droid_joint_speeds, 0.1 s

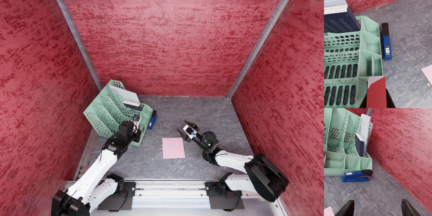R joints 33 76 20 56 -11 -26, 307 -76 200, 73 68 -2, 61 -65 45, 61. L joints -21 55 40 -24 -5 2, 295 207 181, 76 -20 -62, -32 -94 -9, 10. Camera -120 64 894, 64 -1 -77, 0 -100 1

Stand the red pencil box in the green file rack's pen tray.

[0.00, 0.00, 0.00, 0.00, 0.00, 0.00, 0.32, -0.09, 0.02, -0.16, 0.17, -0.09, -0.02, 1.00]
